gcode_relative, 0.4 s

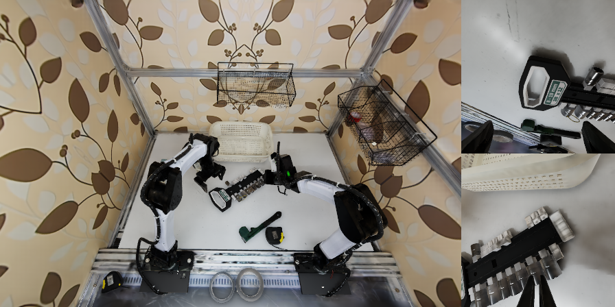R 362 -112 83, 52 40 -75, 15 -91 -38, 4. L 303 138 111, -23 -15 -96, 73 -68 -7, 89. Camera -137 43 890, 62 2 -78, 1 -100 -1

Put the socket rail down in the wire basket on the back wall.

T1 G91 G1 X5.1 Y-2.0 Z2.9 A3.2 B4.2 C-5.5 S2.8
T2 G91 G1 X-7.9 Y45.5 Z7.8 A1.7 B-1.9 C-0.2 S89.8
